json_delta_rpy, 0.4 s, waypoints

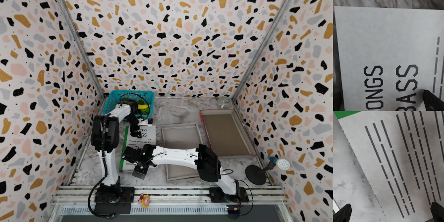R 140 168 68, 22 19 -96, 94 -30 15, 103. L 375 209 49, -5 -31 -95, -100 -6 7, 103. Camera -136 54 862, 65 -2 -76, 0 -100 2

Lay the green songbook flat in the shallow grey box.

{"right": {"position": {"x": -0.4, "y": 0.9, "z": -15.8}, "rotation": {"roll": 0.1, "pitch": 0.1, "yaw": -0.1}, "grip": 0.99}, "left": {"position": {"x": -14.5, "y": -1.9, "z": -3.1}, "rotation": {"roll": 0.1, "pitch": 3.1, "yaw": 0.0}, "grip": 1.00}}
